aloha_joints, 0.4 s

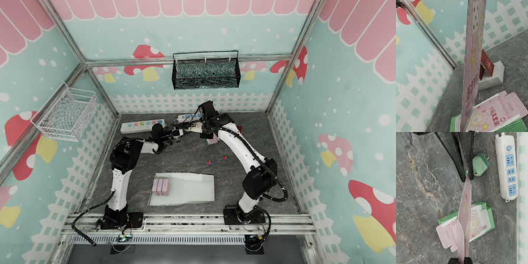R joints 27 94 94 -56 -1 -62, 370 -111 242, 50 27 -83, 87 -9 49, 4. L joints -24 133 73 63 56 32, 442 -40 143, 18 -98 4, -80 -17 -58, 2. Camera -152 -93 922, 60 0 -80, -3 -100 -2
[-0.421, 2.314, 1.283, 1.108, 0.979, 0.558, 0.02, 0.471, 1.632, 1.646, -0.981, -0.023, -1.080, 0.04]

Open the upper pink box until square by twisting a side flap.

[-0.421, 2.314, 1.283, 1.109, 0.979, 0.558, 0.01, 0.492, 1.582, 1.561, -0.920, -0.016, -0.658, 0.01]
